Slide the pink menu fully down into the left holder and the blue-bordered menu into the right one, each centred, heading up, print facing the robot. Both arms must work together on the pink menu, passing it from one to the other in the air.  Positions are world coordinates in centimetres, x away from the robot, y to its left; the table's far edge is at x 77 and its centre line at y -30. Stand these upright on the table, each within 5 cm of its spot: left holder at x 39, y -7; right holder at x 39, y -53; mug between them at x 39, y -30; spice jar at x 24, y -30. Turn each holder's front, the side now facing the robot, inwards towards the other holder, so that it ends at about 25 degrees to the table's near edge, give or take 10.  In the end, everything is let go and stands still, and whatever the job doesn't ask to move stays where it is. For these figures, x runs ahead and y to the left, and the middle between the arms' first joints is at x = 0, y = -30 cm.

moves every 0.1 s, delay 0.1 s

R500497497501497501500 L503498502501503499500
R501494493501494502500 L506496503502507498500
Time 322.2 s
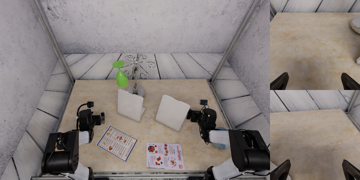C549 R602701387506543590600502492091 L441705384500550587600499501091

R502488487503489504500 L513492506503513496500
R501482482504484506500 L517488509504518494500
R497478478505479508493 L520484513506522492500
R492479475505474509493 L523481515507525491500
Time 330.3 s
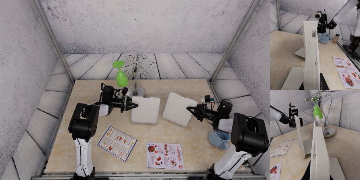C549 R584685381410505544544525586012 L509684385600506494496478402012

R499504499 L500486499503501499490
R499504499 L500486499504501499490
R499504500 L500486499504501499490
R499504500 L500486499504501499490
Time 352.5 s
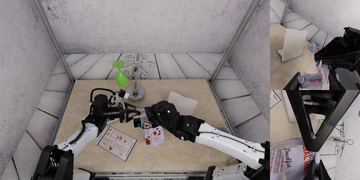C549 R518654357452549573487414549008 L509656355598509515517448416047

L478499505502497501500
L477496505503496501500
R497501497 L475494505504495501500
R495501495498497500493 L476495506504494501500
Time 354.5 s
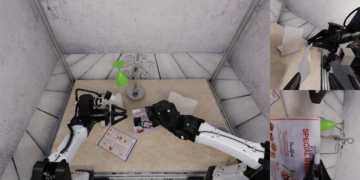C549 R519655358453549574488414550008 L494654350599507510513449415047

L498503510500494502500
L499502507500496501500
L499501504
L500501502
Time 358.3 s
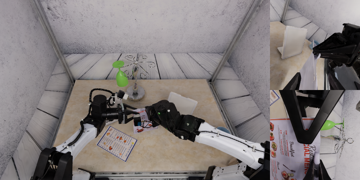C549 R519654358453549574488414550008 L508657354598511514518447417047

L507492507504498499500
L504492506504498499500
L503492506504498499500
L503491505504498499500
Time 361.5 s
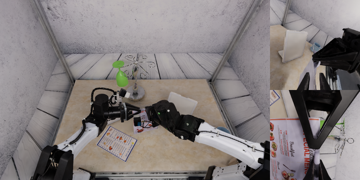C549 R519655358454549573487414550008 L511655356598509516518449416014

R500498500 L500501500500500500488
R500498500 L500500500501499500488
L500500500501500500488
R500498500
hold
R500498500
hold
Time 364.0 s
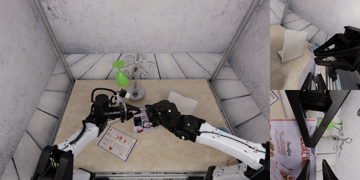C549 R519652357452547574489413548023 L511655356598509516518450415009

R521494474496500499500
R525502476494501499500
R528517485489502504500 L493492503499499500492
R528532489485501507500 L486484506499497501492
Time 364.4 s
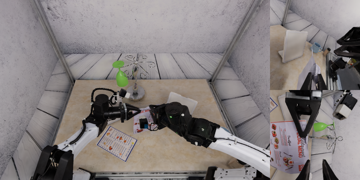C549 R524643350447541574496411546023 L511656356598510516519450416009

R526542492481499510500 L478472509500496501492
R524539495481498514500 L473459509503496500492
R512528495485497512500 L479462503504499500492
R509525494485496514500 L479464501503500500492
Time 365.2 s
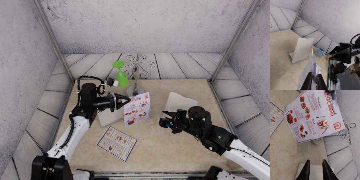C549 R538653348436540565519426565023 L497642363596512526528448420009

R495524505485496513500 L481471499
R492526509484496514500 L480469501502500501492
R487525512484495516500 L479471502500500501492
R490525511486497513500 L482475502
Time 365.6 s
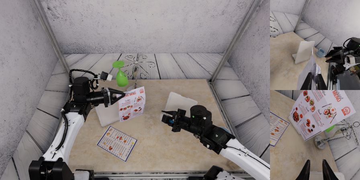C549 R537656351428535560529437572023 L491633365595513529531449420008

R490525512485497515500 L480474502500500500492
R489522513484496518500 L478474501499500500492
R492520512486497514500 L482477502
R491523514485497515500 L480477503500500500492
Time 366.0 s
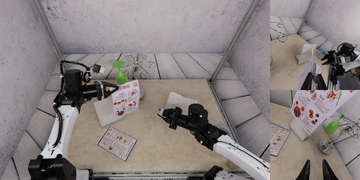C549 R535660356422530555537450579023 L483625369593514533535449421008

R489521514485496518500 L480480504499500500492
R483525523484497519500 L475481511
R478528528483497518500 L475483512500500500492
R483519520488497513500 L486490504
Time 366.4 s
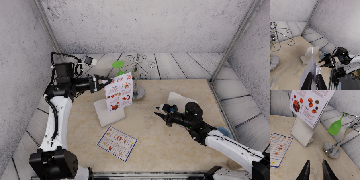C549 R531666362417523550542467584023 L476619374592515537539450423008

R481513521492498510500 L489494502500502499492
R478506524495499509500 L489494503500502499492
R475509529494499508500 L486491507
R472516530493499507500 L484492510502501499492
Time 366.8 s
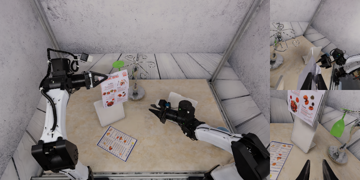C549 R525669370414517548544478587023 L471618378591516538541449424008

R470517529493499506500 L485494509
R469517530493499506500 L486493509501501498492
R469518531493500505494 L486492509
R470520533493500505494 L487493508501501498492
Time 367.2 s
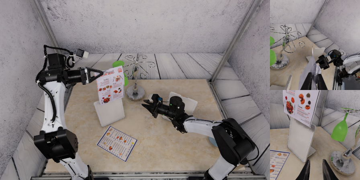C549 R515671380412512546544484588022 L465618384590517540543450425008

R470523532492500504500 L488493508
R471525533491500504500 L491494506500502497492
R471527532491501504500 L493494505500502497492
R471528532491501503500 L495494504500502497492
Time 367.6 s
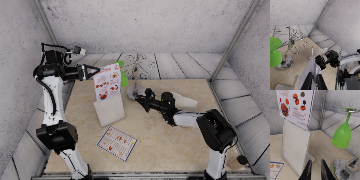C549 R505673390411507545544489589018 L461617389590518541544450425008

R469531531491499503500 L497494500501502497492
R471531529491498502500 L499494497501502497492
R474532525491497501500 L500494495501502497492
R483531516491497499500 L500493496501502497492
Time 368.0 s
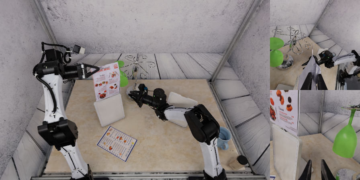C549 R495675400410502543543494590018 L460618390590519540544450426008

R484531510491494497500 L500493496501502497492
R483532506491492496500 L500493496502502497492
R483535505491491495500 L500495497501502497492
R485540504490491494500 L499497498
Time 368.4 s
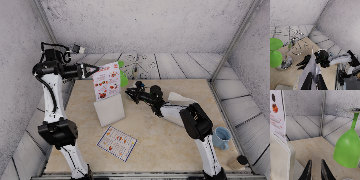C549 R490673404408498539539495592018 L460617390590517540543450425008

R487542502490492494500 L500498499
R490541502490493494500
R492539502490494494500
R492538502491494494500
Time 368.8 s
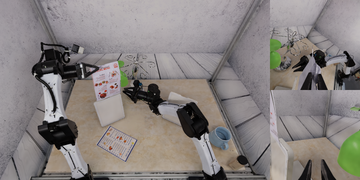C549 R487675405405498533533495594018 L460616389591515539541449424008

R491538503491494494500
R492539504491494494500
R495540503490496493500
R498539502490498493500
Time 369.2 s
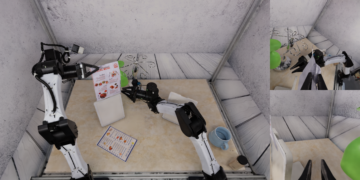C549 R484675406404498527528494596018 L460616389591515539541449424008

R500537501490499494500
R500536502491499494500
R500535502492499494500
R500532502492500495500
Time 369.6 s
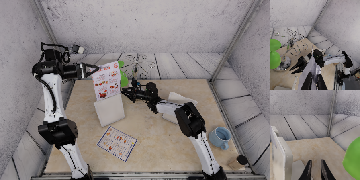C549 R484678405403501526526496597018 L460616389591515539541449424008

R500523501494500496500
R500509501498500498500
hold
R500497500
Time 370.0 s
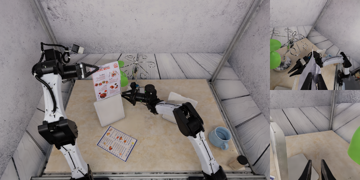C549 R483685405404507525526502597018 L460616389591515539541449424008

R500497500
R500497500
R500497500
R500497500
R500497500
R500497500
R500497500
R500497500
R500497500
R500497500
R500498500
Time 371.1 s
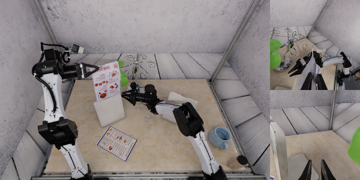C549 R483685405403507525525501597018 L460616389591515539541449424008

hold
hold
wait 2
L497501501
L495501503500502500492
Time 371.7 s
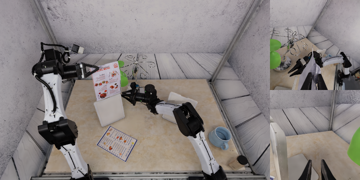C549 R483685405403506525525501597018 L460616389591515539541449424008

L493502504
L493505503499501498492
L496506496496501497492
L499501493497501497492
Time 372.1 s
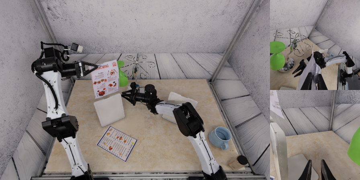C549 R483685405403506525525501597018 L458617392591516539541452423008

L500499494
L500498496
L500499497
L500498498
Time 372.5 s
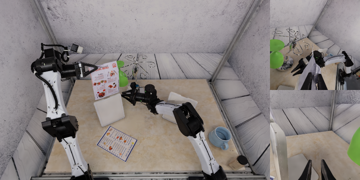C549 R483685405403506525525501597018 L458617391591516538541450423008

L500499498
hold
hold
hold
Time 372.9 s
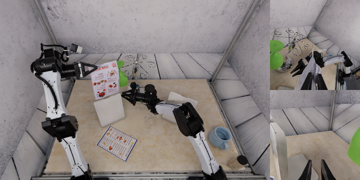C549 R483685405403506525525501597018 L458616391591515538540451423008

hold
hold
hold
L500499499
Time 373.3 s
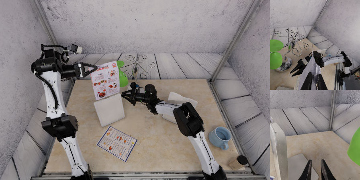C549 R483685405403506525525501597018 L458617391592514538539449423008

L500498498
L500498498
L500499498501500501492
L501499497501499502492
L501500496502499503492
L501500495502499504492
L501497496504499505492
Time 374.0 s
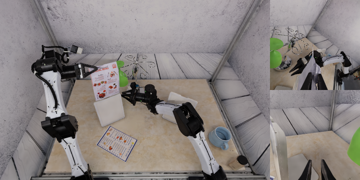C549 R483685405403506525525501597018 L458618391592515537539447425008

L500495498506499505492
L500496499505499505492
L500496499505499505492
L500496499504499505492
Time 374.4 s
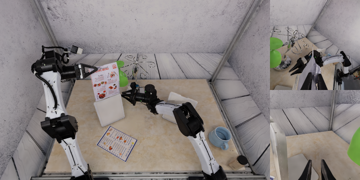C549 R483685405403506525525501597018 L458618390592515537539448424008

L500497499503499504492
hold
L500503501
L500503501
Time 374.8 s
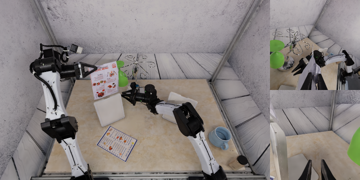C549 R483685405403506525525501597018 L458616390591517539542453422008

L500502501
L500502500
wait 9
L501502499
L502502498
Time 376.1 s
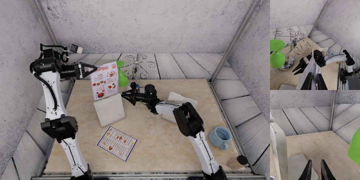C549 R483685405403506525525501597018 L458617390590518539542453423008

L502501497
L503494495503501500492
L503488494507501502492
L503487495508501502492
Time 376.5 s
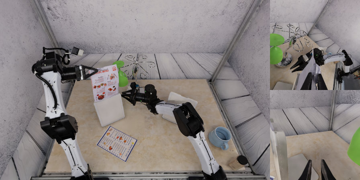C549 R483685405403506525525501597018 L458621390591518538541447426008

L503488495507500501492
L503491496504500501492
L502490497506500501492
L501488500508500502492
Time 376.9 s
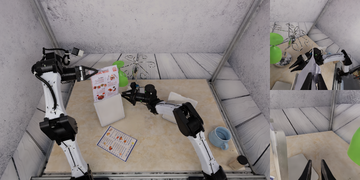C549 R483685405403506525525501597018 L458620389591518538541447426008

L500492501507500501492
L500494501505500501492
L500497501
L500500502
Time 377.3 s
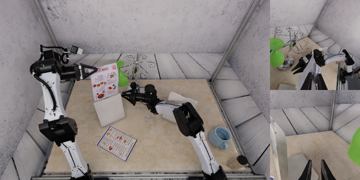C549 R483685405403506525525501597018 L458617389590517539543453423008

L500502502
L499502501
L499502501
L500503501
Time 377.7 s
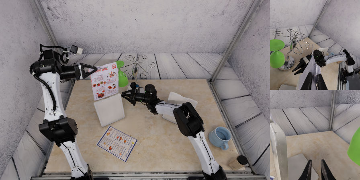C549 R483685405403506525525501597018 L458617389590517539543454422008

L500503501
L500503501
L500503501
L500503501
L500503501
L499502501
hold
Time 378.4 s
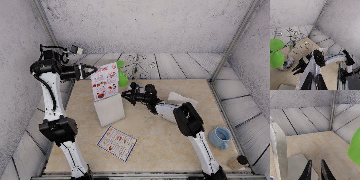C549 R483685405403506525525501597018 L458617389590517539542453422008

hold
hold
hold
hold
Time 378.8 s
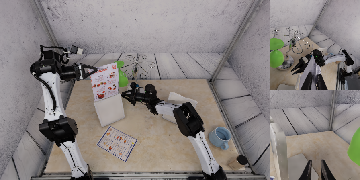C549 R483685405403506525525501597018 L458617389591517539542452423008

hold
hold
hold
hold
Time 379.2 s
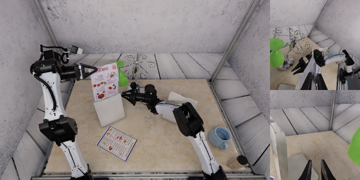C549 R483685405403506525525501597018 L458618389590517539542453423008

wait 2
L500502500
L500503500
L500505500
L500505500
L501503498
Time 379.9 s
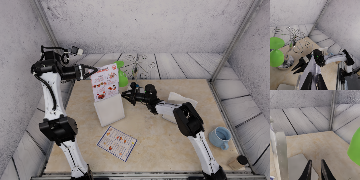C549 R483685405403506525525501597018 L458620390591517539542451424008

L501499496
L501497495503500501492
L501494494504501501492
L502494494504501501492
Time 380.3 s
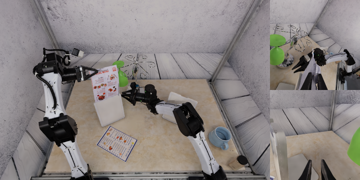C549 R483685405403506525525501597018 L457623391591517538542449424008

L502496495503501501492
L501501498
L500503499501501500492
L500504500
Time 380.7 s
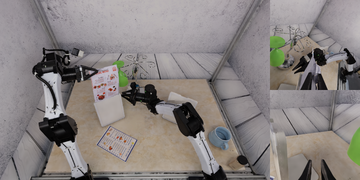C549 R483685405403506525525501597018 L458622390591517538541452422008

L500506500
L500508500500502499492
L499510500
L499509500
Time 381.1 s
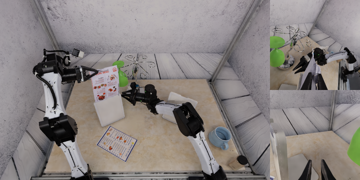C549 R483685405403506525525501597018 L458623390591517537540453421008

L499508498
L499507497
L499508497
L499505497
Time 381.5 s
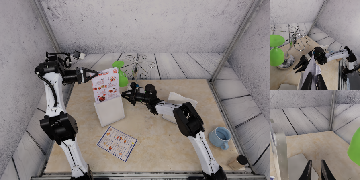C549 R483685405403506525525501597018 L458626391592517536539452421008

L499498496
L499493495503500500492
L499493494
L499493495
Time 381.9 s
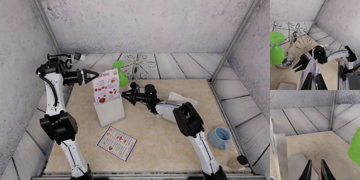C549 R483685405403506525525501597018 L457628391592517535539451422008

L499494496
L500495496
L501495496
L501495497
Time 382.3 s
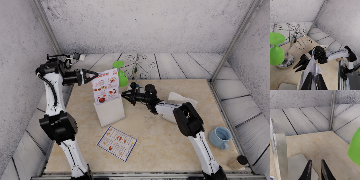C549 R483685405403506525525501597018 L457628391592516535539452421008

L501497497
hold
hold
hold
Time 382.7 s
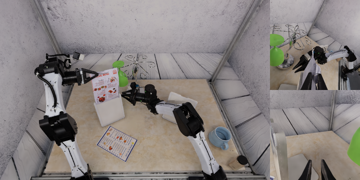C549 R483685405403506525525501597018 L457626390592516536539453420008

L500502501
L500502501
hold
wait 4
L497504500503500500492
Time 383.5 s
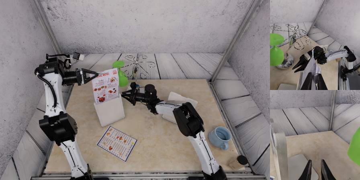C549 R483685405403506525525501597018 L457626390592516536539453421008

L494507500507500500492
L490510500512500501492
L488509500519500502492
L490509500520500502492
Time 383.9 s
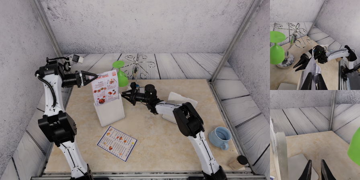C549 R483685405403506525525501597018 L455630390592514536538453420008

L494509499518501503492
L498511498515501503492
L500513497513501503492
L501518496510500503492
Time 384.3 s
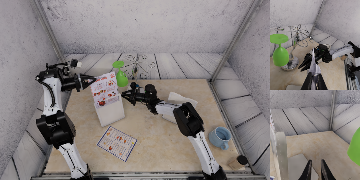C549 R483685405403506525525501597018 L454635389592510537538463416008

L501518497509500503492
L501518498509500504492
L501519499508500504492
L500513501506500503492
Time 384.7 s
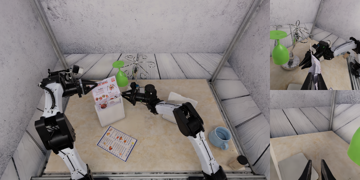C549 R483685405403506525525501597018 L454642387592509538539468414008

L500511501505500503492
L500509501505500503492
L501511499504500502492
L501509499503500502492
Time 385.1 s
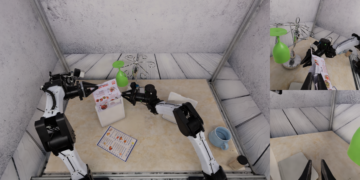C549 R483685405403506525525501597018 L455646386592509538539471413008

L501507499504500502492
L501505500504500502492
L501507499503500502492
L501507500503500502492
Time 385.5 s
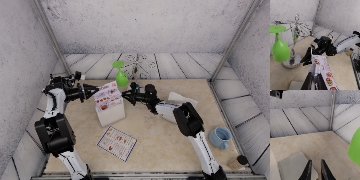C549 R483685405403506525525501597018 L455649386592509538539473412008

L501506500502500502492
L501503500
hold
hold
